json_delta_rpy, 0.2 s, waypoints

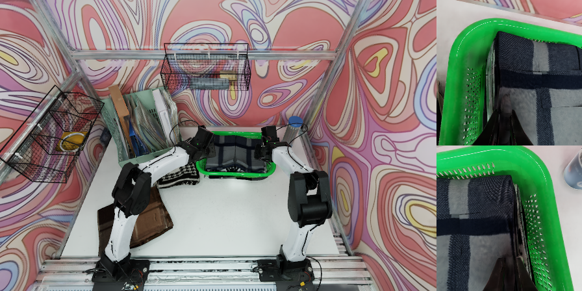R 465 -268 103, 54 0 -84, -16 -98 -10, 9. L 491 -13 105, 62 -24 -75, -6 -96 26, 9. Camera -116 -60 888, 63 0 -78, 0 -100 -1

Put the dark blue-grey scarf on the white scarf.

{"right": {"position": {"x": 4.8, "y": -9.6, "z": 1.8}, "rotation": {"roll": -2.3, "pitch": -0.9, "yaw": -1.7}, "grip": 0.00}, "left": {"position": {"x": -0.1, "y": -1.9, "z": -3.6}, "rotation": {"roll": -1.2, "pitch": 0.7, "yaw": -0.1}, "grip": 0.00}}
